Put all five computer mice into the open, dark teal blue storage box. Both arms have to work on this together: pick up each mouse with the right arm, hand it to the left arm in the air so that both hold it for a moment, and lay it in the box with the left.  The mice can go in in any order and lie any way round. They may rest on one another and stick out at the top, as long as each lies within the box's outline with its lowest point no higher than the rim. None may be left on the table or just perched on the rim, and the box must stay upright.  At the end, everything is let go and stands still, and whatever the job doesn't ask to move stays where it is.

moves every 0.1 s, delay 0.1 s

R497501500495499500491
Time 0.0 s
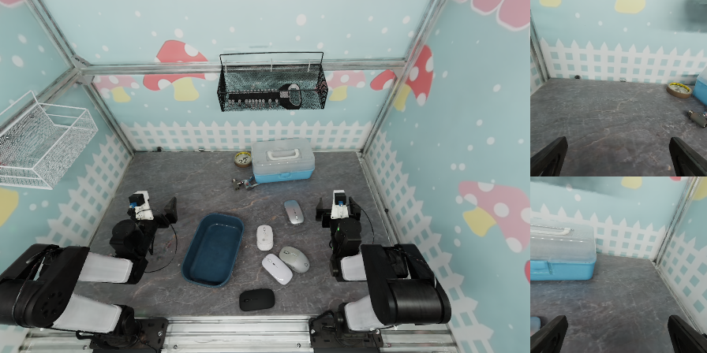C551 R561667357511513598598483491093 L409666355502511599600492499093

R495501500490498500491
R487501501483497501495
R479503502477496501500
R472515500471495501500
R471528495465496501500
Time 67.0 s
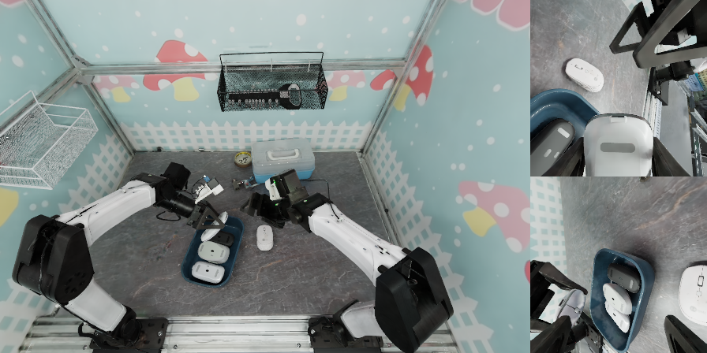C551 R490660337434570526573569501086 L466660328582554482527434430055

R518531487497500474500 L489506473516519514490
R518534488496500474500 L489505475518519513490
R518535488496501474500 L489505476519519513490
R518534489497501474500 L489509475518519513490
R518532489498501474500 L487515473517519514490
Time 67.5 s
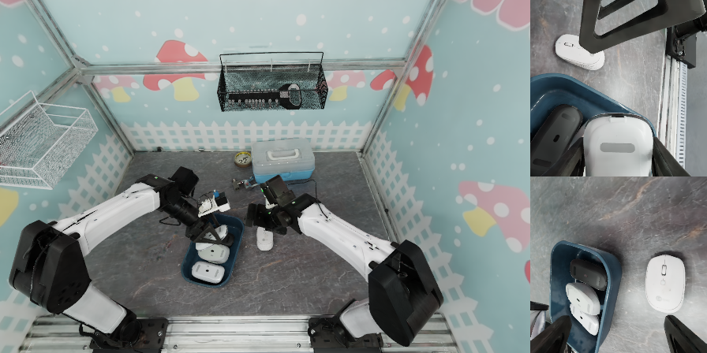C551 R494670334455586525589546500086 L465666320565572478519456412055

R518531490498501474500 L487518473516519514490
R519530491498501474500 L487517476517518514490
R518530493498501474500 L488515480518518513490
R517530493498502474500 L489515483518518513490
R515525494498502477500 L490516487518518514490
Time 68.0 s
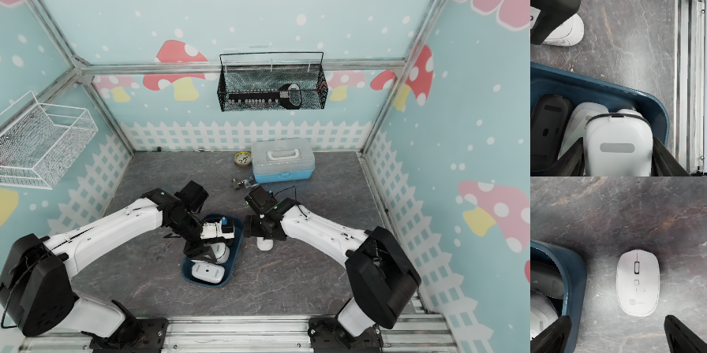C551 R497682332480595526598520501086 L462674310545587481502477403055

R515519494498502479500 L490517491518517514490
R514510495498503485500 L491519496515514512490
R513505495498503489500 L491518500512511509490
R512503494498503492500 L493516502509508506490
R511503493497502494500 L495512501507506504490
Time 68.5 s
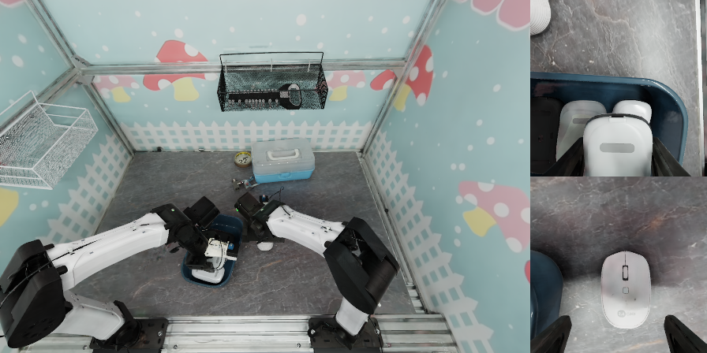C551 R498687332496596527600504501086 L461682307527596491485495401055

R510503492497502494500 L496511500504504502490
R509503492497502495500 L496509499
R508503493497501495500 L496509498
R505502495498501497500 L497509497
R503502497 L497510496
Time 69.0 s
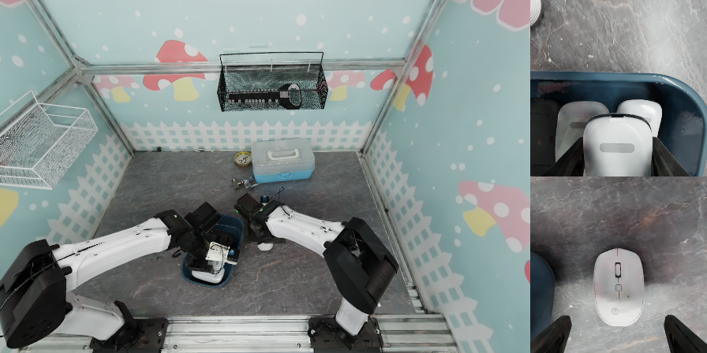C551 R500687331499597526600501500086 L460686307525597496482500402055

R501501498 L497511496
L497509496497501501490
L496507495497501501490
L496504495497501501490
L496503495497501501490
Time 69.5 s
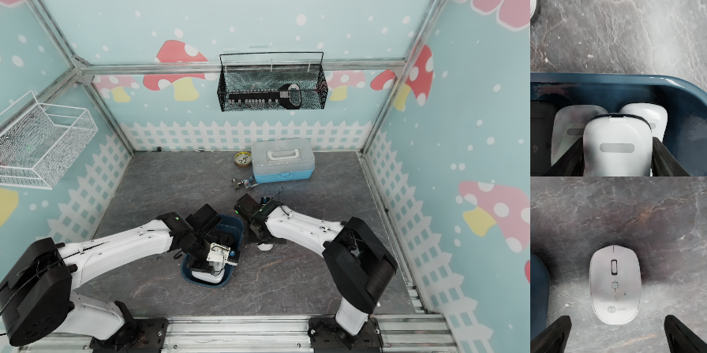C551 R500688330501597525600499499086 L460688308525597496482501402055

L496503494497501501490
L496503494497501501490
L496503495497500501490
L497502496
L498501497
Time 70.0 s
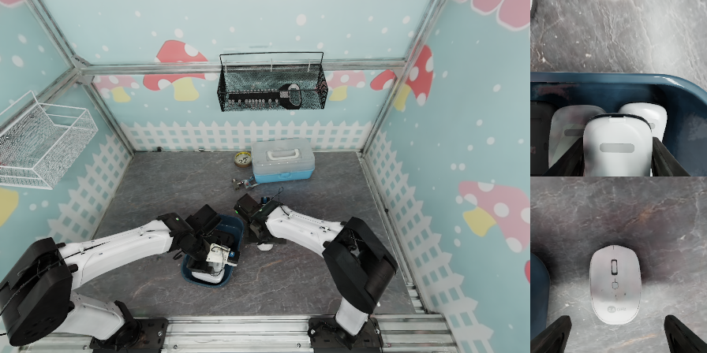C551 R500688330501597525600499499086 L460689307525597496481501402055

L499500496
L499500497
L500500498
hold
hold
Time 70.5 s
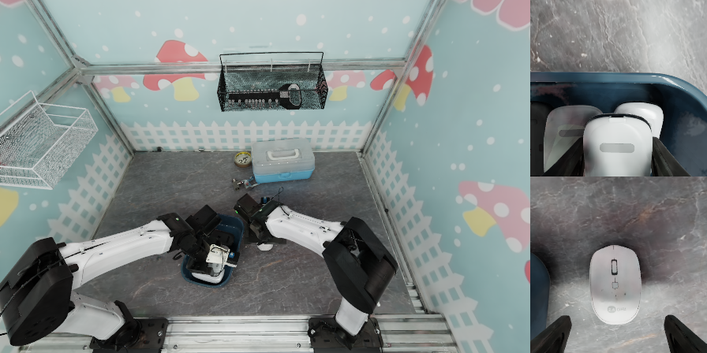C551 R500688330501597525600499499086 L460689307525597494481499402055

hold
hold
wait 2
R499504500500498500500 L500500500500500500514
R498508500500496500500 L500500500500500500510
R497514500500495500500 L500498500500500500509
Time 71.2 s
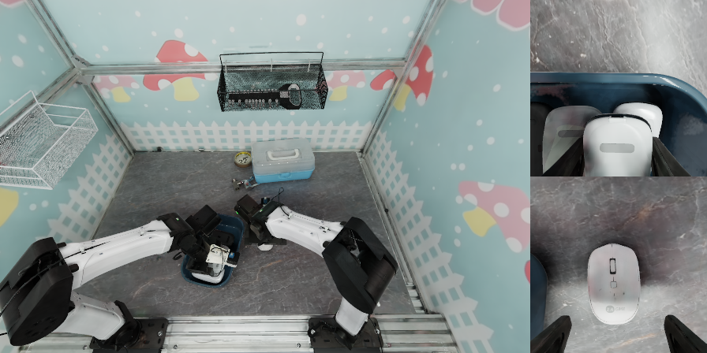C551 R501688330501597525600499499086 L460689306525597494481499402060

R496519501500495500500 L499496500
R495521502500496501500 L499487501
R495520502500497501500 L499479502
R495516503500497501500 L500473504
R494510503500497502500 L502475505503500498500
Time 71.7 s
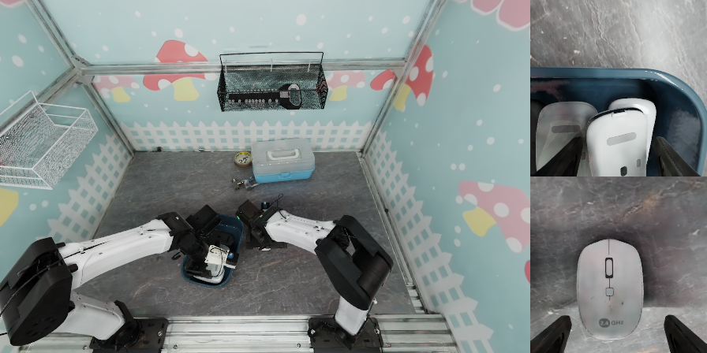C551 R501695329502597524600498502086 L459688305523597492481496402065

R495509503 L501476504503500498500
R496508502 L500478503503501498500
R496508501 L501478505503501498500
R497508501 L502478506503500498500
R497508500 L501478506503500498500
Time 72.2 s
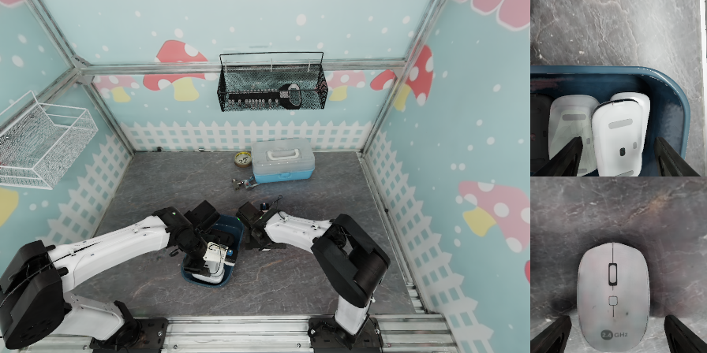C551 R501697330501597525600499503086 L458683305522597491481496402065

R497508500 L501478505503500497500
R498508500 L501479505504500497500
R497507500 L501481504504500497500
R498506500 L502484505504501497500
R497505500 L503486505504501497500
